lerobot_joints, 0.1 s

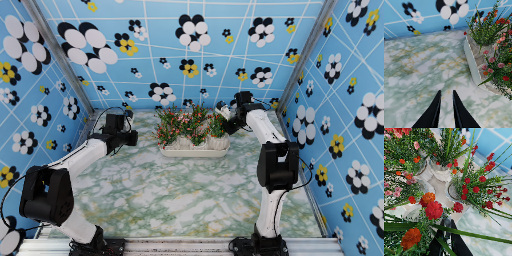R joints 6 116 102 -51 -19 -31, 479 -205 154, 36 36 -86, 65 -76 -4, 11. L joints -10 93 64 -17 0 0, 439 227 152, 68 -12 -73, -17 -98 0, 23. Camera -121 -57 882, 64 1 -77, 1 -100 -1
{"right_j1.pos": 5.7, "right_j2.pos": 116.0, "right_j3.pos": 101.9, "right_j4.pos": -51.1, "right_j5.pos": -19.3, "right_j6.pos": -30.9, "right_grip.pos": 12, "left_j1.pos": -9.9, "left_j2.pos": 92.9, "left_j3.pos": 64.5, "left_j4.pos": -17.4, "left_j5.pos": -0.2, "left_j6.pos": 0.1, "left_grip.pos": 25}

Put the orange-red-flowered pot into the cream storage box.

{"right_j1.pos": 5.8, "right_j2.pos": 115.6, "right_j3.pos": 93.0, "right_j4.pos": -39.9, "right_j5.pos": -18.9, "right_j6.pos": -30.5, "right_grip.pos": 0, "left_j1.pos": -9.9, "left_j2.pos": 92.9, "left_j3.pos": 64.5, "left_j4.pos": -17.4, "left_j5.pos": -0.2, "left_j6.pos": 0.1, "left_grip.pos": 25}
